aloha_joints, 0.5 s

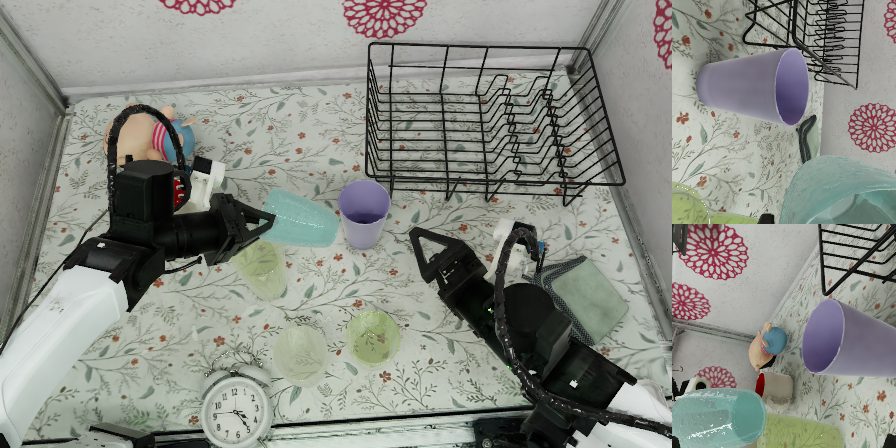R joints 41 36 20 0 13 74, 239 -140 211, 86 46 -22, -2 -41 -91, 93. L joints -17 78 51 -13 43 -52, 307 88 198, 33 -82 -47, 3 -49 87, 7. Camera -40 -3 835, 47 -1 -88, -7 -100 -2
[-0.293, 1.354, 0.882, -0.224, 0.752, -0.911, 0.08, 0.720, 0.621, 0.345, 0.003, 0.225, 1.287, 1.00]

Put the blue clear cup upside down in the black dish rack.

[-0.443, 1.407, 0.661, 0.590, 0.698, -1.442, 0.00, 0.956, 0.685, 0.378, 0.198, 0.461, 1.534, 1.00]
